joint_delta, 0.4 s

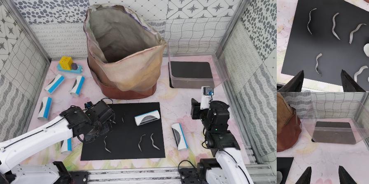R joints -1 38 23 -8 -1 0, 288 -302 180, 91 1 -42, 1 -100 0, 43. L joints -51 73 55 -59 -14 -67, 191 142 124, 29 -2 -96, 31 -94 11, 65. Camera -88 -40 850, 54 1 -84, -3 -100 -3

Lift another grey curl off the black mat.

R500500500500500500501 L460571434533524429501
